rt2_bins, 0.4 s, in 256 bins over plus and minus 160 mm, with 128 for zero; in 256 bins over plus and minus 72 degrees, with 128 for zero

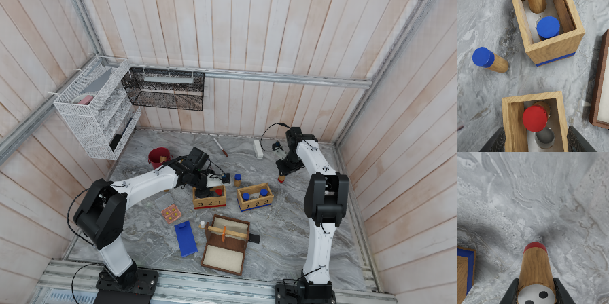R 459 -253 88, 13 7 -99, 52 -85 1, 29. L 333 35 115, 22 -53 -82, -98 -9 -20, 56. Camera -106 -41 880, 64 4 -77, 9 -100 2

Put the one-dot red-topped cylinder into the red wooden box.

0 108 170 187 165 137 101 204 122 131 150 114 83 107 102
